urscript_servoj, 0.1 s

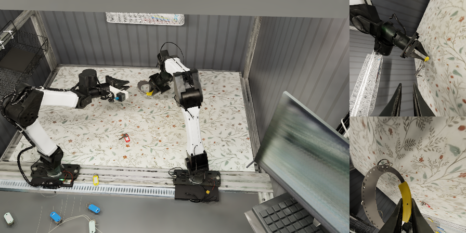R joints 20 118 100 -54 -26 63, 411 -76 116, 10 51 -86, -61 -65 -45, 18. L joints -29 84 43 30 25 84, 352 31 212, 57 -80 -20, -27 5 -96, 22. Camera -612 -248 1045, 68 4 -73, 6 -100 0
servoj([0.3434, 2.0675, 1.7493, -0.9476, -0.4475, 1.1044]) # right
rq_move(207) # right
servoj([-0.5092, 1.4742, 0.7453, 0.5174, 0.4374, 1.4692]) # left
rq_move(196) # left

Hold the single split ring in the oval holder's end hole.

servoj([0.3615, 2.0119, 1.7549, -0.8900, -0.4855, 1.1556]) # right
rq_move(255) # right
servoj([-0.5110, 1.4761, 0.7417, 0.5252, 0.4366, 1.4644]) # left
rq_move(197) # left
